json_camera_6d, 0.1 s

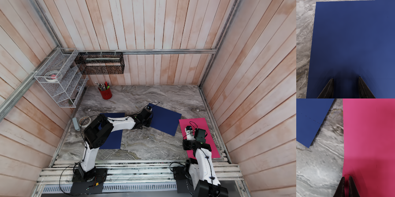R 264 310 873, -11 22 97, 99 0 11, 8. L -6 169 996, 28 6 96, 91 32 -28, 40. Camera 890, -1 -64 -77
{"right": {"position": [0.264, 0.310, 0.873], "rotation": [-0.029, -0.975, 0.220, 0.994, -0.004, 0.113], "gripper": 0.008}, "left": {"position": [-0.006, 0.169, 0.996], "rotation": [0.323, -0.946, -0.035, 0.905, 0.319, -0.281], "gripper": 0.040}}

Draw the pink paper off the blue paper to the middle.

{"right": {"position": [0.264, 0.305, 0.869], "rotation": [-0.040, -0.978, 0.204, 0.995, -0.020, 0.097], "gripper": 0.000}, "left": {"position": [-0.010, 0.184, 1.002], "rotation": [0.340, -0.940, 0.001, 0.904, 0.327, -0.275], "gripper": 0.040}}
